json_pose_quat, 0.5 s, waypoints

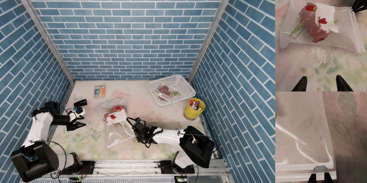R 204 -87 16, 41 19 -89, 40 -91 -1, 12. L 231 280 164, 28 -64 -72, -90 -43 2, 51. Camera -126 -62 889, 64 0 -77, -1 -100 0
{"right": {"position": [0.204, -0.087, 0.016], "rotation": [0.053, -0.952, -0.200, -0.226], "gripper": 0.012}, "left": {"position": [0.231, 0.280, 0.164], "rotation": [0.209, 0.784, -0.493, 0.312], "gripper": 0.051}}

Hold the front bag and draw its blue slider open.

{"right": {"position": [0.202, -0.092, 0.013], "rotation": [0.041, -0.950, -0.221, -0.215], "gripper": 0.000}, "left": {"gripper": 0.050}}
